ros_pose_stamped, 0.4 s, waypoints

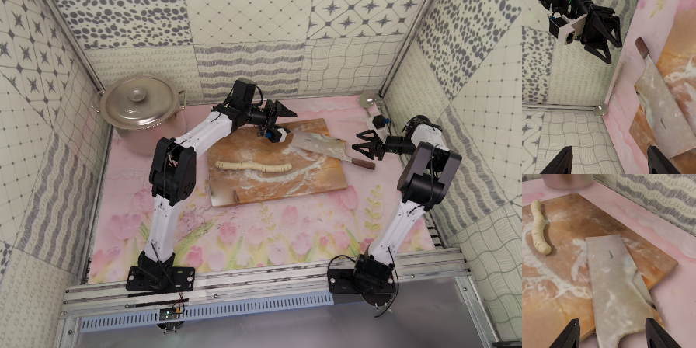R 439 -331 125, 38 83 -40, 91 -42 -1, 52. L 449 -83 203, 7 -94 -33, -33 29 -90, 58. Camera -185 20 944, 51 -1 -86, 1 -100 2
right_pose: {position: {x: 0.4386, y: -0.3307, z: 0.1249}, orientation: {x: -0.706, y: -0.448, z: -0.461, w: 0.299}}
right_gripper: {position: 0.0518}
left_pose: {position: {x: 0.4495, y: -0.0830, z: 0.2034}, orientation: {x: 0.157, y: -0.799, z: 0.576, w: 0.070}}
left_gripper: {position: 0.0584}

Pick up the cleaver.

right_pose: {position: {x: 0.4282, y: -0.3479, z: 0.0325}, orientation: {x: -0.707, y: -0.502, z: -0.369, w: 0.335}}
right_gripper: {position: 0.0520}
left_pose: {position: {x: 0.4501, y: -0.0833, z: 0.2058}, orientation: {x: 0.156, y: -0.799, z: 0.576, w: 0.069}}
left_gripper: {position: 0.0598}
